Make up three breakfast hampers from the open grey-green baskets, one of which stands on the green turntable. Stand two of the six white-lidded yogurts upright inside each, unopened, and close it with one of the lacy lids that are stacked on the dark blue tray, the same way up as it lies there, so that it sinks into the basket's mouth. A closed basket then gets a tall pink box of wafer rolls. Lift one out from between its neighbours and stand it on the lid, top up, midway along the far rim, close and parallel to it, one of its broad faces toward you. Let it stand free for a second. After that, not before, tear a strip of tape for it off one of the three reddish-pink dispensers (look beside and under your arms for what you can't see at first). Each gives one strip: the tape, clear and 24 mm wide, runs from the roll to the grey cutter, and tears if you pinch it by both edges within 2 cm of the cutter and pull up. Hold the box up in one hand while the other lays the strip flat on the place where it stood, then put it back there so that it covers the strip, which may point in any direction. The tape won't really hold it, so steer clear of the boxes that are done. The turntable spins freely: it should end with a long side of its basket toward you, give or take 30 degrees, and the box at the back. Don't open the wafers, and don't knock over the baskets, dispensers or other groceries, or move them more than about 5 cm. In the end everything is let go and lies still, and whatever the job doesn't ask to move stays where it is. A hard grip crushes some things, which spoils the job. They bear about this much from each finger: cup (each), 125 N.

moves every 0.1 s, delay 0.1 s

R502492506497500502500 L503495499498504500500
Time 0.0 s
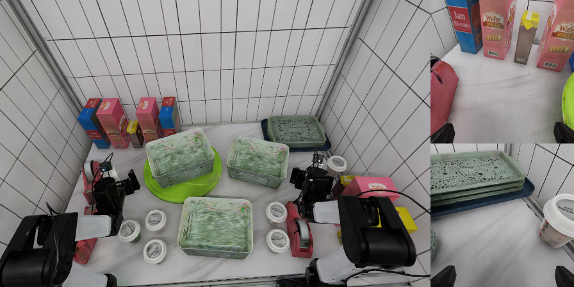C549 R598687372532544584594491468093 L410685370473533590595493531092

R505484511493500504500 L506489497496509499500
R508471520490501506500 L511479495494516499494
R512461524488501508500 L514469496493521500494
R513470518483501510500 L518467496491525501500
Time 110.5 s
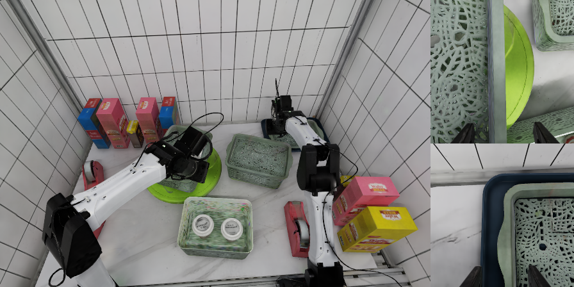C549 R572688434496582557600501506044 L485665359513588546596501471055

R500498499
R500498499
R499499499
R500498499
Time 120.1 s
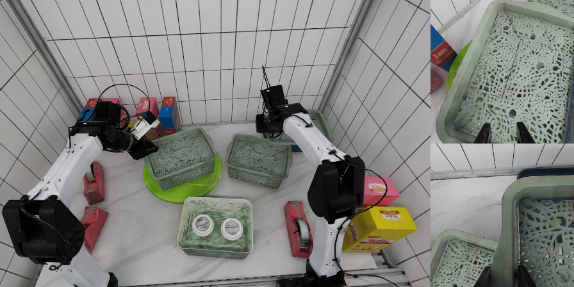C549 R555657408496580559600501505025 L448653377551574544570494428025

R483497478500505499490 L500462515515492490500
R483496477500505498490 L499460516516491490507
R484498474499506498490 L497459519517490490507
R481500467498506497490 L494461522518488490500
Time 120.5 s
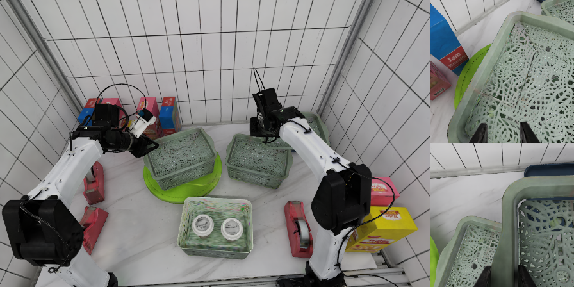C549 R548653399497579561600502503025 L446654382550568553576493436033

R484501474498505498490 L494461518516490492500
R485499474498505498490 L494460520517490493506
R485501473498506497490 L493459521518489493506
R482502467497506497490 L491461523518487493500
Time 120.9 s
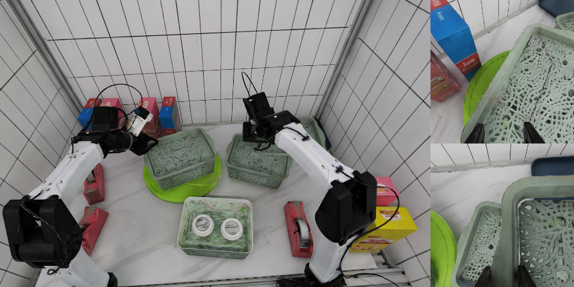C549 R541650390497579561600503502025 L445654387547563561582493444039

R485504474498505497490 L493461518516490493500
R486503473498505497490 L492458519518489494513
R486503472498506496490 L491460521519488494513
R482503467498506496490 L490463523519487493507
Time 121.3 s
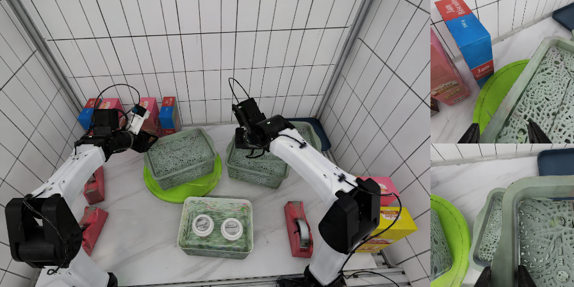C549 R535648382496579561600503502025 L443655391543559568587494451046

R486504474498505496490 L493461518517490494500
R487503474498505496490 L493459521518489494507
R487503474499506496490 L492462522518488495507
R483502469499506496490 L491467524518487495500
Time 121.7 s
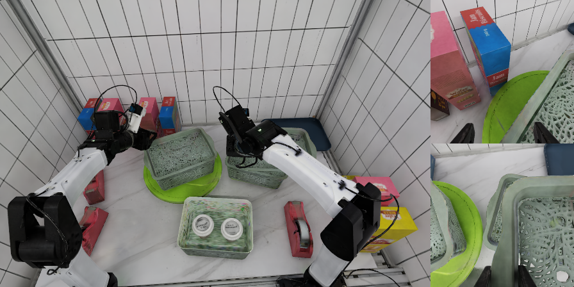C549 R527647372497580560600503501025 L439654397534552578592496462057

R485500476500505496490 L494469519515490495500
R486498476500505496490 L494472521515490495507
R486495477501506497490 L495474522515489495507
R481496472501506496490 L494476524516487495500
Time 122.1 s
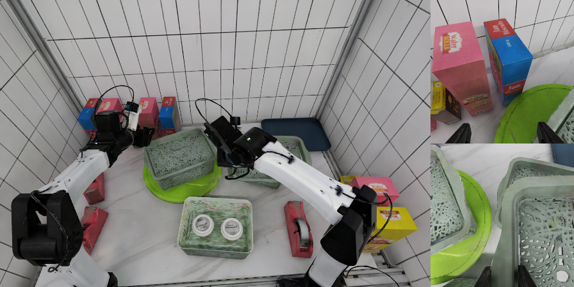C549 R520646362498581558600502501025 L436654402526546585596497472064

R485500479501505496490 L497475519514490496500
R484504479500505495490 L495473519515490496513
R483509479500506494490 L494471521516489496513
R477510475500505494490 L493473524517487496507
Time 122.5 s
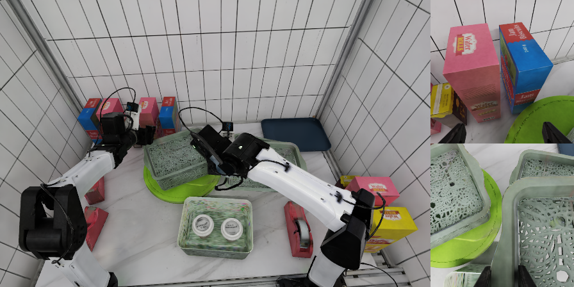C549 R514643353496581559600504500025 L434657407516542589598498483075

R482511481500504493490 L496474518515490496500
R483513482500505493490 L496473516515490496507
R482514482501506493490 L495470516515490496507
R476515477501505493490 L495470518516490497500
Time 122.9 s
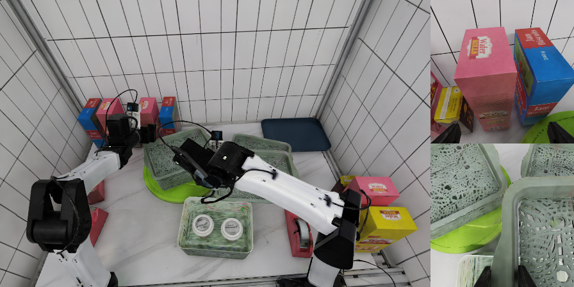C549 R506644345496581558600505500025 L432659412507538592600499493083

R481515482501504493490 L497472514514493497500
R482518484501504493490 L499469512513494497500
R482520485501505493490 L499464510514495496500
R476522482502504493490 L500463511514495496500
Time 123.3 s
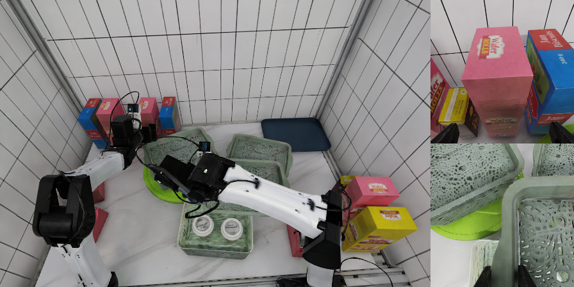C549 R498646338497582557600505499025 L430661415499535594600501500084

R481521485502503493490 L502464510513497496500
R482525486502503492490 L503465508512498497500
R481527489502504493490 L504463507512500497500
R475531488503503493490 L504461506512500497500
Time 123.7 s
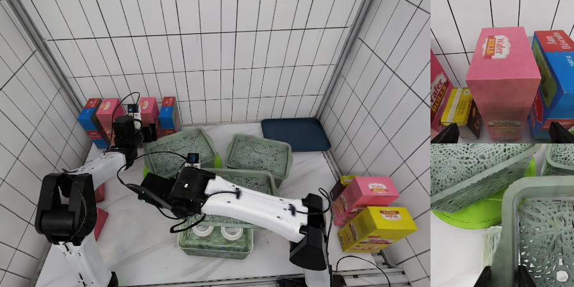C549 R490651331497583556600505499025 L429662416496534594600501504084

R474537485503502493490 L504461506512500496500
R477536486503502493490 L504462506512500496500
R481532491503502494490 L504464505511500497500
R485525496504502495490 L503470503509501498500
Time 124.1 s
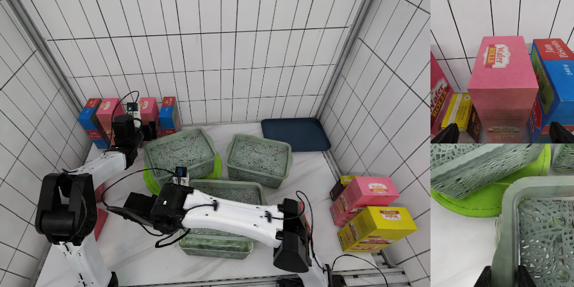C549 R482659325499583555600503499025 L429659417496530595600499504084

R491524498504502495490 L501480501505500499500
R495523499504502494490 L500487499
R497523500504502494490 L500491498
R499526500504501493490 L500493498
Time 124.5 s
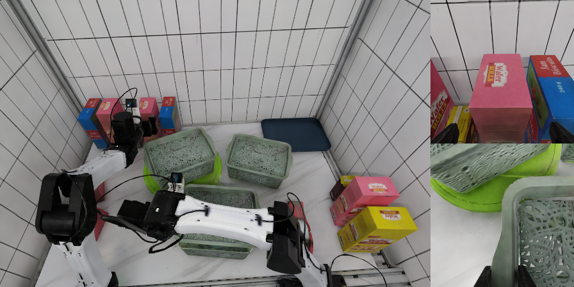C549 R478663324497583555600505497025 L430654418497525597600498504084

R500527500504501492490 L500495498
R501527500503501491490 L500498498
R501526500504501492490
R501527500504501491490 L500503499
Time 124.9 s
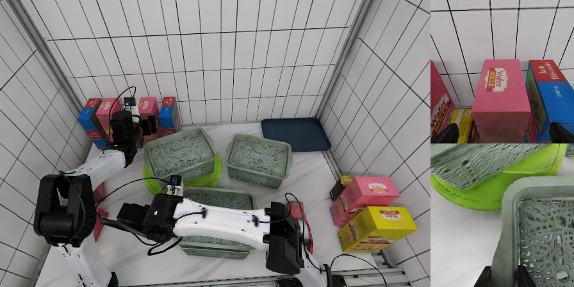C549 R477665324497583555600506497025 L430652418497523597600498504084

R503525500503500491490 L500503499
R503520500503500491490 L500503500
R504518501503500491490 L500503500
R505517501503500491490
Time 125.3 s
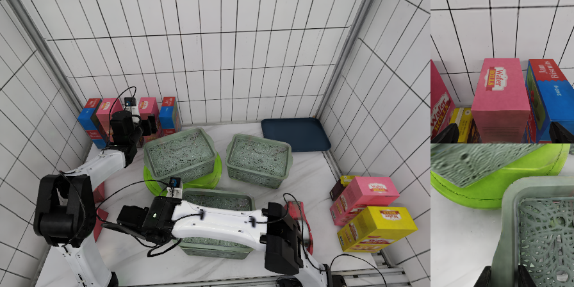C549 R476667323497583555600506497025 L430652418497524597600498504084

R505517501503500491490
R505517501503500491490
R505516500503500492490
R504511500502500494490
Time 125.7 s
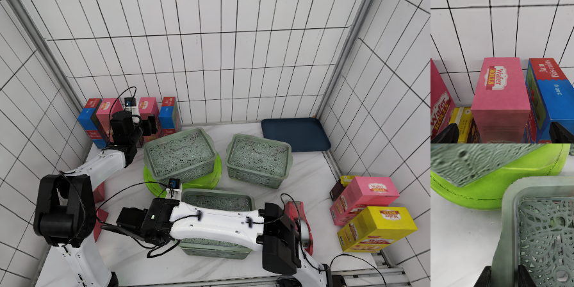C549 R476670324499582557600503497025 L430653418497524597600498504084

R503504500502501497490
R502499501
R502498501
R501498500
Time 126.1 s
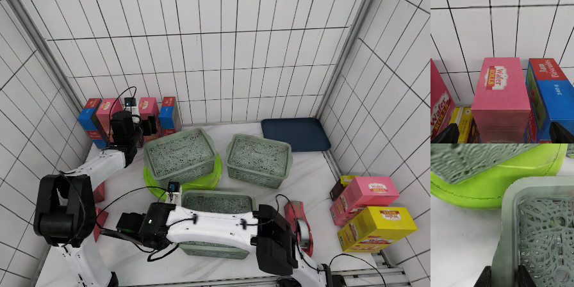C549 R477672324503581558600499497025 L430653418497524597600498504084

hold
hold
hold
hold
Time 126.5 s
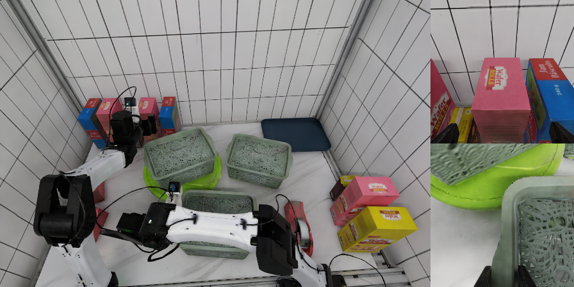C549 R477672324504581559600498496025 L430653418497524597600498504084

hold
R499499500
R499499500
R498500500 L500503505
R498500499 L499506510
R498501499 L499512517500501500500
R498503499 L498523523
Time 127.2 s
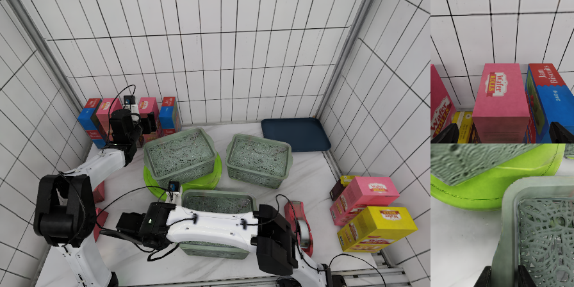C549 R477672324503581559600499496025 L430650419497522598600498504084

R498503499 L498533525497502500500
R497504499 L498534523496502500500
R497503499 L497526520498502500500
R498503499 L497517514
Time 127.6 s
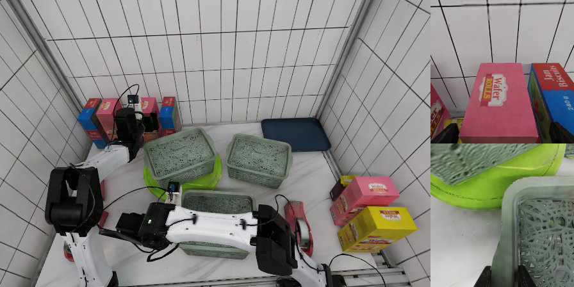C549 R477672324503581559600499496025 L430655425497524597600498504084

R498502499 L497515512
R499502499 L498516511
R499502499 L498518512
R499502499 L497520512
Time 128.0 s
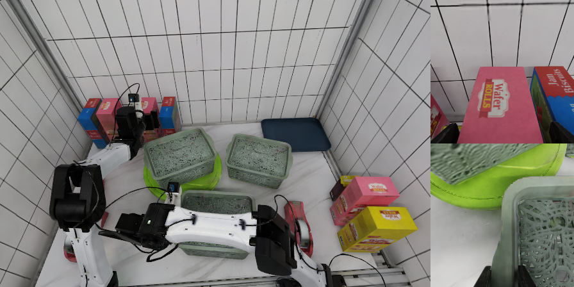C549 R476672323503581559600499496025 L430656428497522597600497504084

R499502500 L496521511498502500500
R499502500 L496520512498502500500
L497519509498502500500
L498518507498502500500
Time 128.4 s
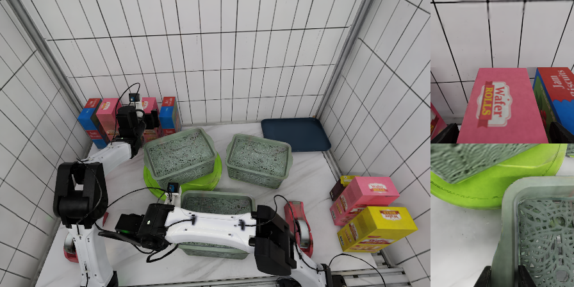C549 R476673323503581559600499496025 L429657431497522597600497504084

L499518504498502501500
L498518504498502501500
L498518504498502501500
L498518504498502500500
L498516503
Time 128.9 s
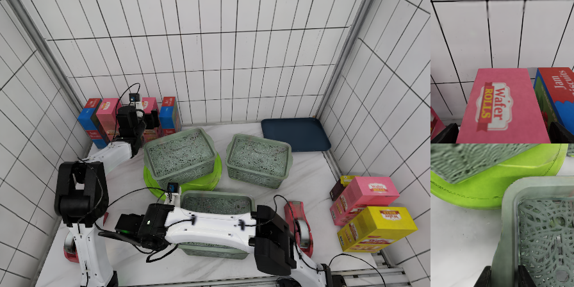C549 R476673323503581559600499496025 L429658432498522597600497503084

L499510501
hold
L501498500
hold
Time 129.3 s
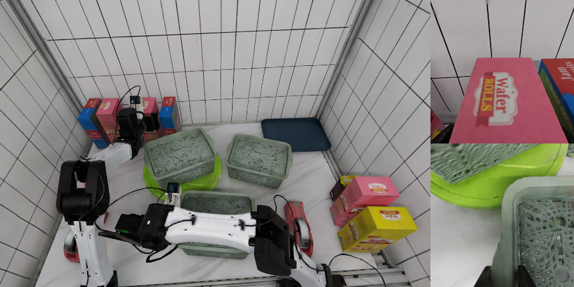C549 R476673323503581559600499496025 L429662432499524597600497502084

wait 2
R501501500
R501502501
R501505502
R502508502
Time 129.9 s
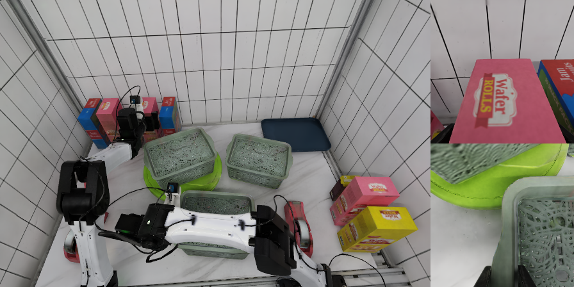C549 R476673323502581559600500496025 L429661432499524597600497502084

R503508502
R504509502
R503508502
R503508501
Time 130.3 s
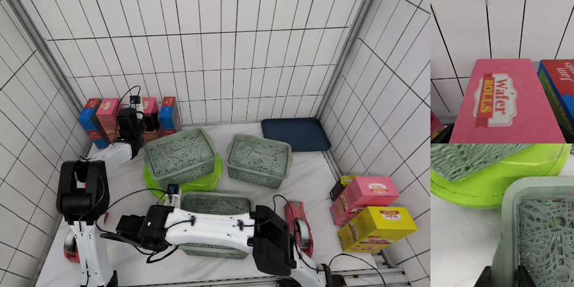C549 R476675323503581559600500496025 L429661432499524597600497502084

R503507502
R503508502
R503507502
R503507502
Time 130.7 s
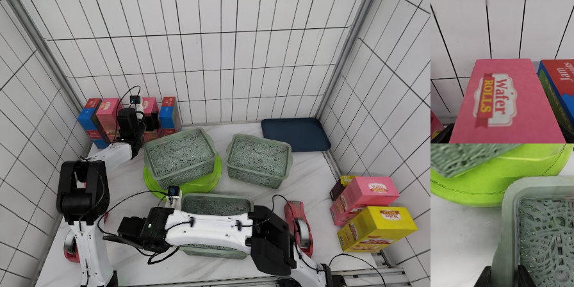C549 R476677323503581559600499496025 L429661432499524597600497502084

R503507502
R504507502
R504508502
R500500500
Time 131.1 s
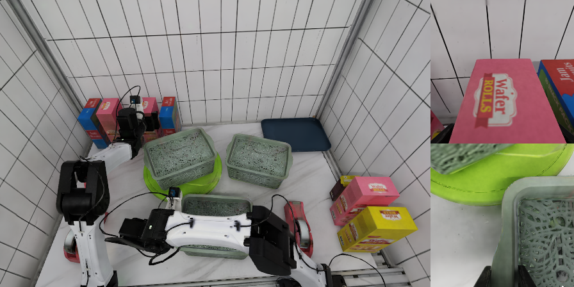C549 R476679323503581559600499497025 L429661432499524597600497502084

R500500500
hold
hold
R500500502500500501520 L500501499499500500467
R500500502500500501520 L500501499499500500467
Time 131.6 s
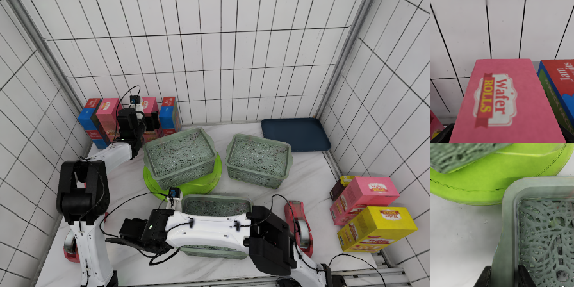C549 R476680323503581559600499497025 L429661432499524597600497502084

R500500501500500501518 L500500499499500500483
L500500499500500500490
L500500499500500500490
L500500499500500500491
